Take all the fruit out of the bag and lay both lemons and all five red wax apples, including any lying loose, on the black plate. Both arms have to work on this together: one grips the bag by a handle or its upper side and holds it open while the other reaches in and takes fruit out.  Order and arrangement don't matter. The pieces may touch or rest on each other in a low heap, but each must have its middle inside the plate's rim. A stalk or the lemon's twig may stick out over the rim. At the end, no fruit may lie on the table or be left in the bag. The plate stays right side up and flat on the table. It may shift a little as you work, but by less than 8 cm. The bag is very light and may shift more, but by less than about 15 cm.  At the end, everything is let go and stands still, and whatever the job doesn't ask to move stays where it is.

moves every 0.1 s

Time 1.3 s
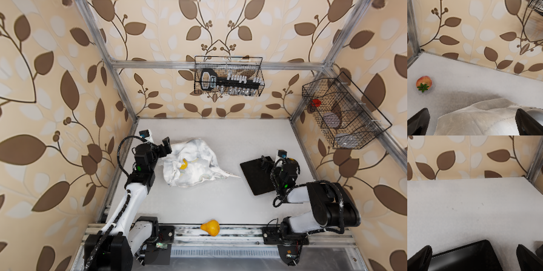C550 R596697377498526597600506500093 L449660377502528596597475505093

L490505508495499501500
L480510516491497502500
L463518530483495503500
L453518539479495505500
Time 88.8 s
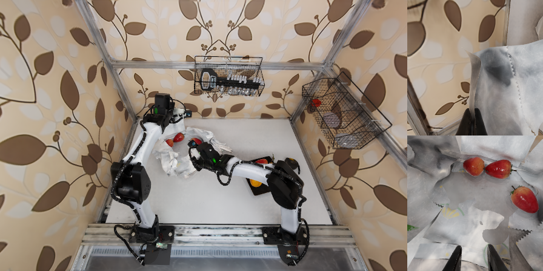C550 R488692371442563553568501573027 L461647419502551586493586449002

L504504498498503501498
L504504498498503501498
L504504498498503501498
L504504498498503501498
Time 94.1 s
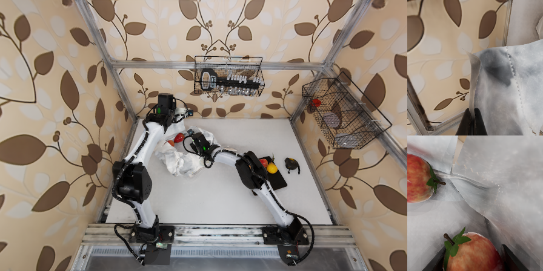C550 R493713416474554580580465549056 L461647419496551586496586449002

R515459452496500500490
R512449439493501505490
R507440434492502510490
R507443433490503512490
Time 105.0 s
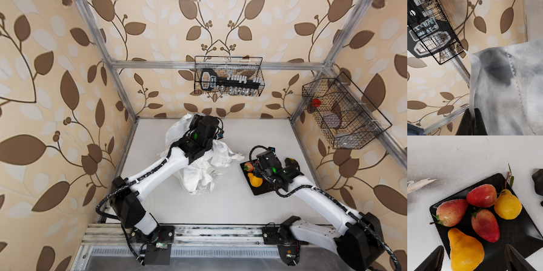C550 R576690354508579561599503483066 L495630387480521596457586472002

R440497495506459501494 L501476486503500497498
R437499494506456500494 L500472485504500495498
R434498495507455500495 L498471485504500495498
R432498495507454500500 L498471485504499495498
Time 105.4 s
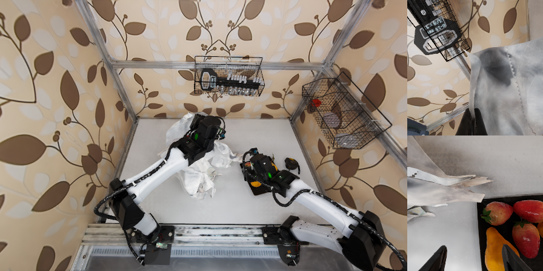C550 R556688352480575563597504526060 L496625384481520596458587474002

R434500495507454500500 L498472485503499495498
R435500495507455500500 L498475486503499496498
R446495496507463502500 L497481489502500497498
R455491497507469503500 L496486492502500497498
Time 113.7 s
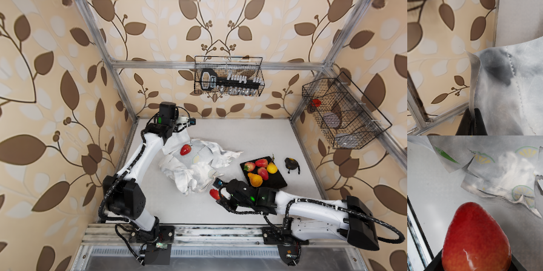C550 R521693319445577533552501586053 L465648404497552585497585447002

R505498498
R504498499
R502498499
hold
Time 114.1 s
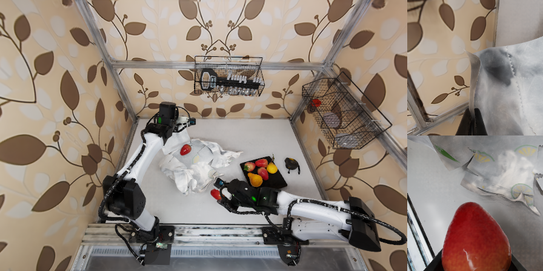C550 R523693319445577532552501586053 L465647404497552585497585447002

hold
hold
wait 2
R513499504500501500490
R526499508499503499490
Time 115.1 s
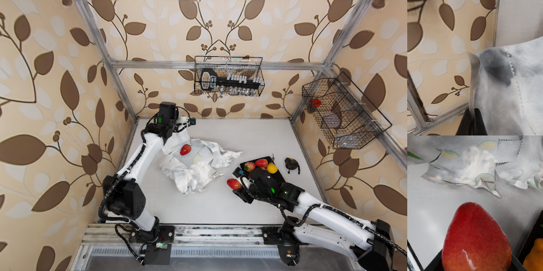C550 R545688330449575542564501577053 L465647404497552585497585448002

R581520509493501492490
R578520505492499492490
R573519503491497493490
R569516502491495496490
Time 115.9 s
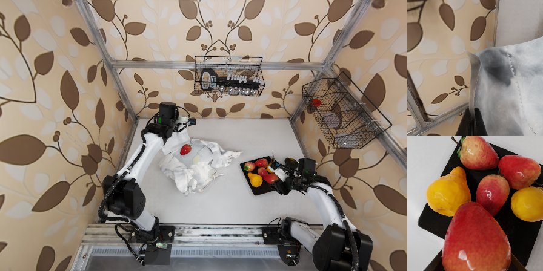C550 R591703340463585539576503565053 L465647404497552585497585448002

R495541500502491502490
R494532502503494502490
R495519502503496503514
R494512499502497503512
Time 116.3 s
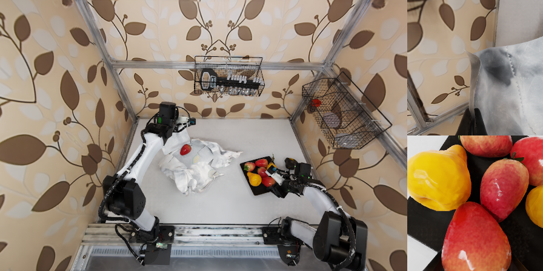C550 R591711341462584539572501569059 L465647404497552585497585448002

R494507497501498503510
R493507495499498504500
R493508492497499504500
R493508492497499504500
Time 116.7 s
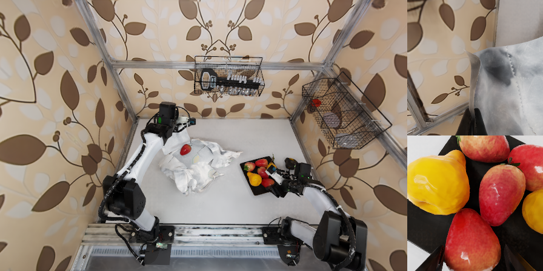C550 R590711342461583540572499570065 L465647404497552585497585448002

R494507492497499503500
R496505494497499502500
R498502497
R499502498
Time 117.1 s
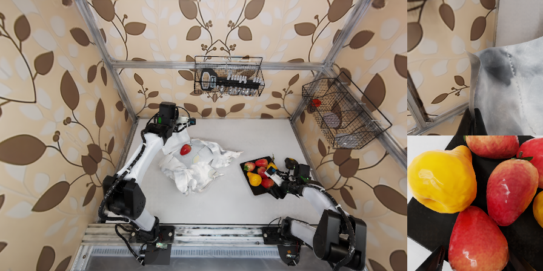C550 R589713340459583538571502570065 L465647404497552585497585448002

hold
hold
R502487497
R504473495
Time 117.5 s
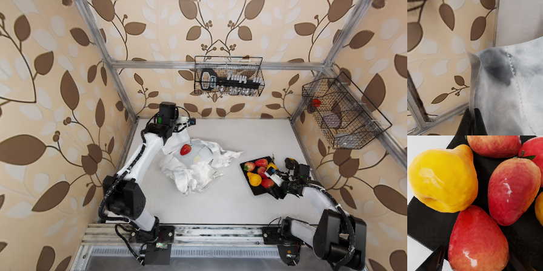C550 R589712340459583537571503570065 L465647404497552585497585448002

R504448492501501500500
R503429491
R474443489502502503500
R445467487500504507500
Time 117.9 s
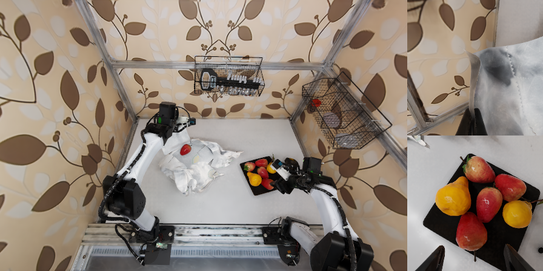C550 R587693340459580544570497572065 L465647404497552585497585448002

R422494487498507509500
R425505495498515509500
R431505510502522508495
R433500523506527509495
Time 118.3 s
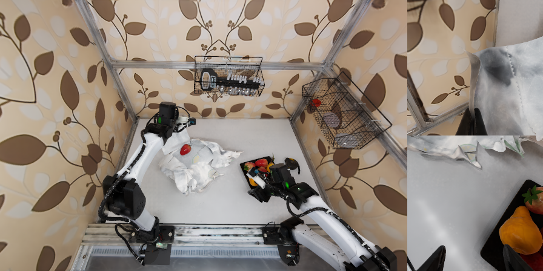C550 R558695331451579536564504577061 L465647404497552585497585448002

R431496531510529510495
R428492536513529512500
R426487545514527513500
R422479553514524516500
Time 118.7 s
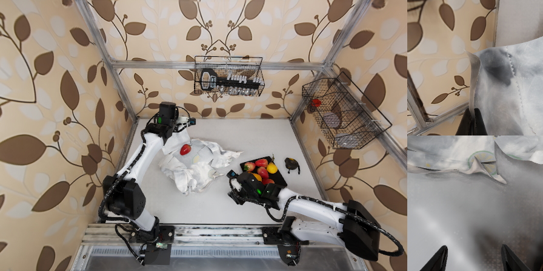C550 R536704333458581541573503568058 L465647404497552585497585448002

R418470565514520518500
R419472568512516518500
R424478570509512516500
R429482570507509514500
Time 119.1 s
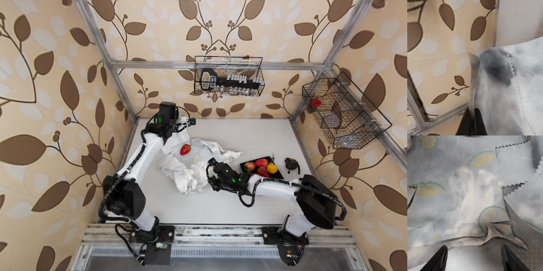C550 R511704350456575549579507561058 L465647404497552585497585448002

R434485570505509512500
R438487569503509511500
R445490565501515510504
R453495561498521509500
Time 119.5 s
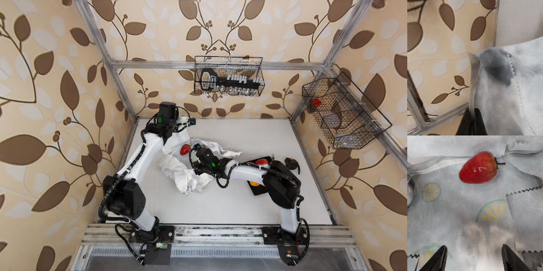C550 R490703370453571553583514555060 L465647404497552585497585448002

R463501555495528507507
R472504552493533506505
R485506543494532504505
R494506535495530502500
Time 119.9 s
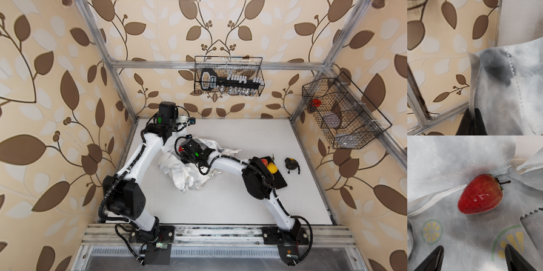C550 R478705383460572556591523536067 L464647405496551586497586449002

R502501523498523501500 L502503498
R506495516501516501500 L502503498
R510496510502511500500 L502503499
R508496509503508499500 L501502499
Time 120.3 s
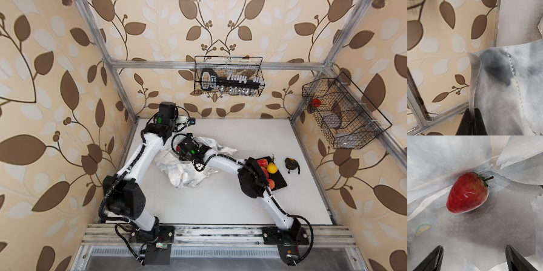C550 R477707387467575558594525522068 L464647404496552585497585448002

R506495509504507500500
R505494510505507500500
R503493510505506500500
R501494507504504501500
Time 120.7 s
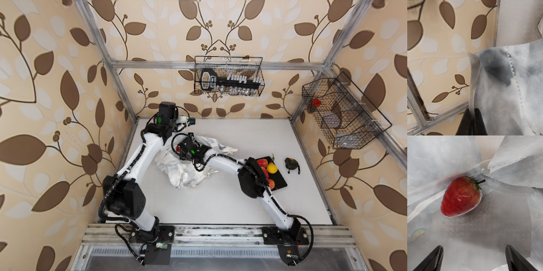C550 R479706389471574561596523518068 L464647404496552585497585448002

R499495505503502501500
R499499503
R498500502
R498500501
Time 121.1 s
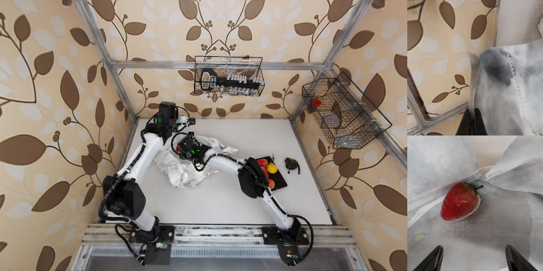C550 R479705390472573563596523516068 L464647404496552585497585448002

R498501500
hold
hold
R500502499
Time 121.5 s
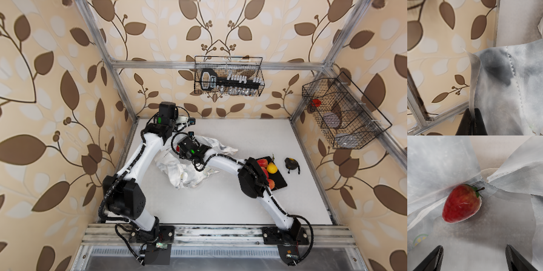C550 R479705390471572563596524517068 L464647404496552585497585448002

R500502499
R500502499
R500502499
R500502499
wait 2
R496504503503499502512 L500503500
R492506508507498505512 L500505500
R489510513511497507507 L500505500
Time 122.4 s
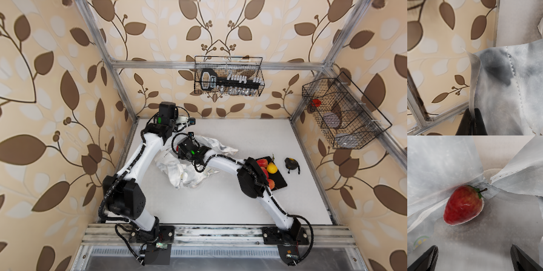C550 R478706391469570564595526517079 L464647404496552585497585448002

R487509516514496508500 L500505500
R484507520516496509500 L500505500
R484508522516497509500 L500506500
R485510523513498506500 L500505501
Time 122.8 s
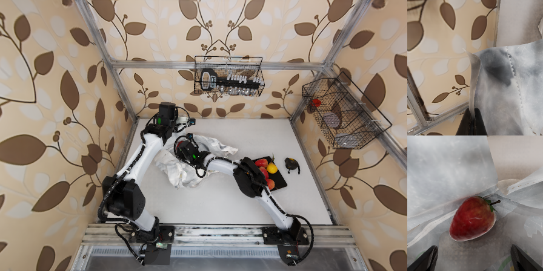C550 R473708395461558571592532524080 L464647404496552586497586448002

R488512521510498503500 L500505501
R490513520506498500500 L500506501
R492515519504499498500 L502506500
R496518519502499497500 L507506499498503500498
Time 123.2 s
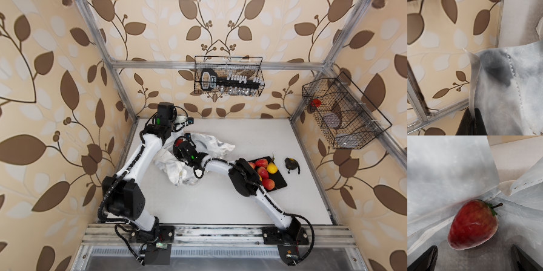C550 R468712401457550575589535528080 L462647405494550586498586450002

R498516519501499497500 L509506498497503500498
R501506515 L505506498497502500498
R504504511 L505505498497502500498
R506505508 L506506497497503500498
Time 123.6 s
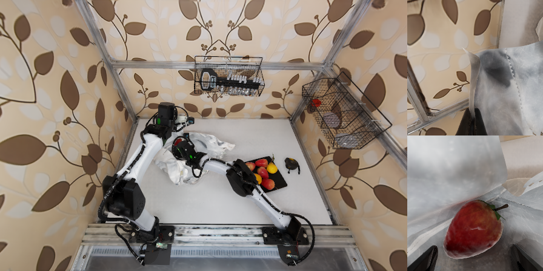C550 R466714403457550575589535528080 L462647405493549587498587450002

R507505508 L506506497497503500498
R507505508 L506506497497503500499
R507504508 L506505497497503500499
R506504508 L506504497497503500499
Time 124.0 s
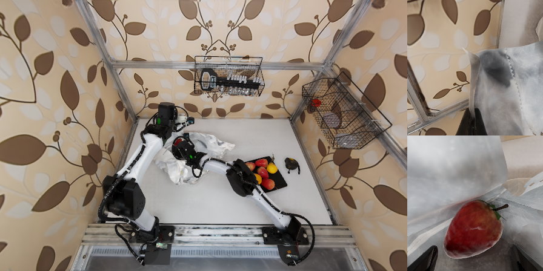C550 R466714403457550575590534529080 L462647405493549587498587450002

R506504508 L506504497498503499499
R506503507 L506504497498503499499
R506504506 L505504497498503499498
R506504506 L505504497498503499498
R506504506 L505504497498503499498
R506504506 L505503497498502499498
R506504506 L505504497498502499498
R506504505 L505503497498502499498
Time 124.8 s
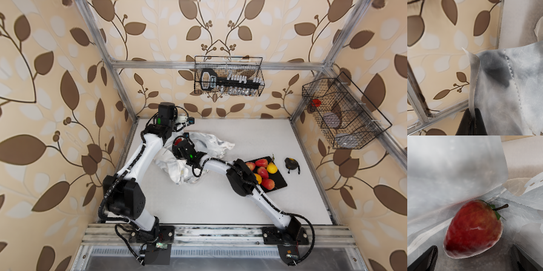C550 R466714404456550575589534529080 L463647405494550587497587450002

R506504505 L504503497
R506504505 L504503497
R506504505 L504503497
R506504505 L504503497
R506504505 L504503497
R506504505 L504503497
R506504505 L504503497
R506504505 L504503497
R506504505 L504503497
R505503505501500497500 L505500496
R505502504501500496500 L506497495
R505501504502499495500 L509496492
R505501504502498494500 L512497489
R504501503503498493500 L514499487
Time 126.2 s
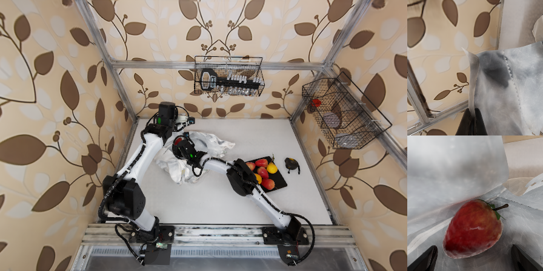C550 R466713404457550575590533530081 L464647405494550587497587450002

R504501502503497492500 L516499485
R503500501503496492500 L514500486
R502500501504496492500 L512500486498502498498
R502500500503496492500 L511501487497502498498
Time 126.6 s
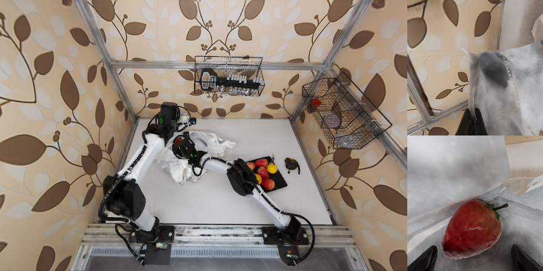C550 R467713405457550575590531531081 L465646405493549587496587451002

R502501500503496492500 L511501487497502498498
R502501500503497493500 L511502488497502498498
R501501499503497493500 L511502488497503498498
R501501499503497493500 L511502488497503498498
R501501499503497493500 L511502488497503498498
R501501499503497493500 L511502488497503498498
R501501499503497493500 L511502488497503498498
R501501499503497493500 L511502488497503498498
R501501499503497493500 L511502488497503498498
R501501499503497493500 L511502488497503498498
R501501499503497494500 L511502488497503498498
R501501499503497494500 L511502488497503498498
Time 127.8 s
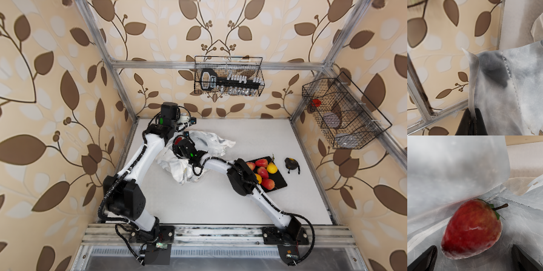C550 R467713405457550575590530531081 L465646405492549587497587451002

R501499498503496492500 L505504494497503498498
R502497497504495491500 L499506500497503498498
R502495496505494489500 L499506500497503498498
R502494496506493488500 L499506500497503498498
R501493497505494490511 L502505499497503500498
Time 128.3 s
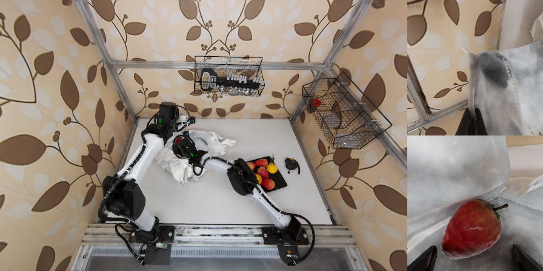C550 R467713405457550575590527533084 L464646405493549587499587451002

R500494497504495491510 L504504498497504501498
R500493497503496494506 L505504497497504501498
R502493499502499497500 L505503496497503501498
R501492500 L505503496497503501498
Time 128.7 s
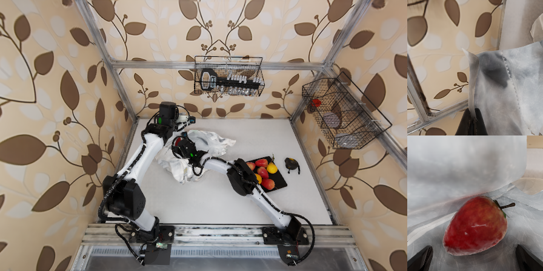C550 R467713405457551575590521537091 L464646405494549587499587451002

R501492500 L505503496497503501498
R501492500 L505503496497503501498
R501492500 L505503496497503501498
R501492500 L505504496497503501498
R501492500 L504504496497503501498
R501492500 L504504496497503501498
R501492500 L504504496497503501498
R501492500 L504504496497503501498
R501492500 L504504496497503501498
R501492500 L504504496497503501498
R501492500 L504504496497503501498
R501492500 L504504496497503501498
R503490496502500501500 L498504500496503499498
R505489492504501503500 L491504505494503497498
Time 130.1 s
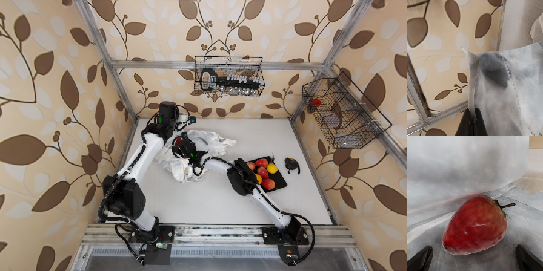C550 R467714405458551575590520537091 L464646405494549587499587450002

R507487488505501504500 L485504509492502495498
R505484486506501507500 L477503512492501494498
R503480486506502508500 L469503514492498494498
R502477486507502509500 L462504517492495494498
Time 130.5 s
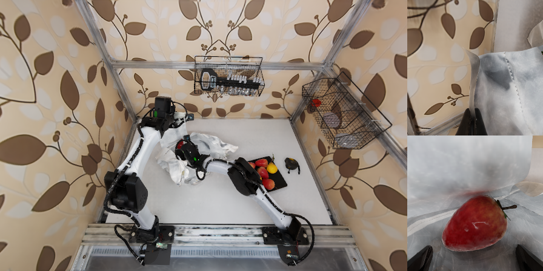C550 R471715401456547576590521539091 L465646408509558581502581442002

R499476489505502507500 L458505519492493494498
R499477491504503506500 L454508521492491495498
R498479493502503504500 L453510521493489496498
R499481493502503503500 L454511520493489496498
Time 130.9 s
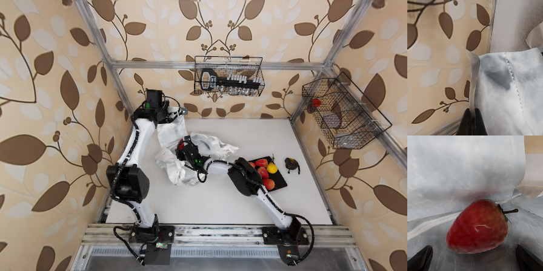C550 R470713401454543578589523540091 L460646412517563576507576436002

R500483493501503502500 L460512514495489499499
R500485493500503502500 L465511511497488501498
R501487495500503502500 L469511508498488502498
R501488497 L469511509499488503498
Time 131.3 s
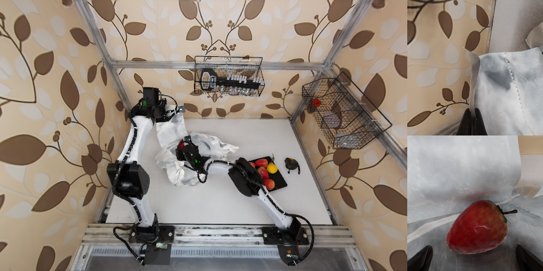C550 R471712400456543579590522538091 L459646414519564574509574434002

R499488498 L469510509499487504498
R498490500 L468510509499487504498
R497492500 L470509509499488504498
R497496499 L475508507499490505498
